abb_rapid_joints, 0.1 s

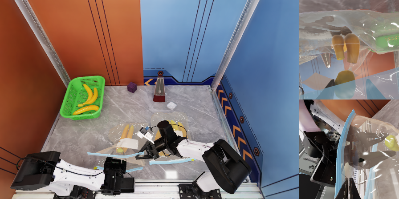R joints 38 83 30 21 -76 20, 122 -6 164, -43 89 -14, 61 17 -78, 3. L joints -89 86 36 -39 -67 100, 159 104 97, 93 2 -38, 4 99 16, 50. Camera -132 -63 880, 65 0 -76, 0 -100 0
T_ROB_R: MoveAbsJ [37.7,83.5,30.5,20.8,-76.3,20.2], vmax, fine, tool0;
T_ROB_R: g_MoveTo 3.4;
T_ROB_L: MoveAbsJ [-88.6,86.4,35.7,-38.9,-67.5,99.9], vmax, fine, tool0;
T_ROB_L: g_MoveTo 50.4;

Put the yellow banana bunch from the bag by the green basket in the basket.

T_ROB_R: MoveAbsJ [37.7,83.5,30.5,21.0,-76.3,20.5], vmax, fine, tool0;
T_ROB_R: g_MoveTo 0.0;
T_ROB_L: MoveAbsJ [-86.6,84.0,34.9,-30.5,-66.2,107.2], vmax, fine, tool0;
